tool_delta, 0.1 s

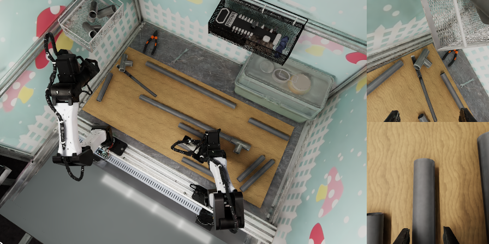R 47 1160 256, -50 81 31, 48 -3 88, 35. L -392 877 544, 0 63 78, 77 -49 40, 52. Camera 1206, 0 95 32, 100 0 0

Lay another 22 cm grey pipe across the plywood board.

R510495480501499502501 L484479520498499521501
